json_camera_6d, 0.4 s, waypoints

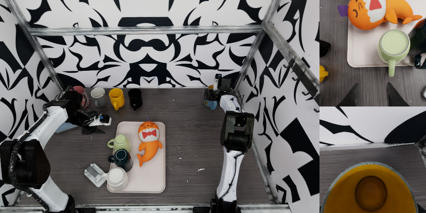R 318 -74 1095, 3 -14 99, 100 2 -3, 87. L -267 103 878, 58 39 72, -6 89 -45, 44. Camera 897, 0 -62 -78
{"right": {"position": [0.318, -0.074, 1.095], "rotation": [0.013, -0.990, -0.140, 0.999, 0.018, -0.030], "gripper": 0.087}, "left": {"position": [-0.267, 0.103, 0.878], "rotation": [0.816, -0.216, -0.537, -0.056, 0.894, -0.445], "gripper": 0.044}}

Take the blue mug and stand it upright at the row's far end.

{"right": {"position": [0.314, -0.068, 1.092], "rotation": [0.032, -0.992, -0.125, 0.999, 0.035, -0.022], "gripper": 0.069}, "left": {"position": [-0.271, 0.146, 0.879], "rotation": [0.820, -0.327, -0.470, -0.051, 0.775, -0.629], "gripper": 0.044}}
